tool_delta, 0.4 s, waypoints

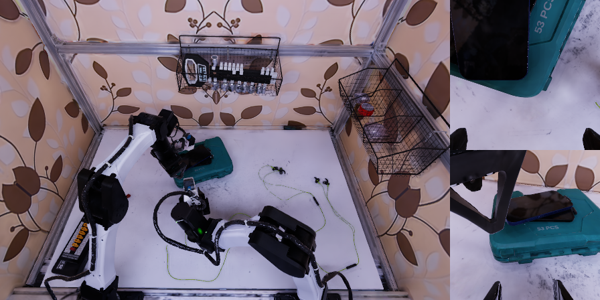R -116 780 449, -18 31 93, 98 -2 20, 37. L -192 756 539, 11 99 7, 65 -2 -76, 92. Camera 890, 0 77 64, 100 0 0

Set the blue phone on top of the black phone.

R500500500500500500499 L489506482503504501501
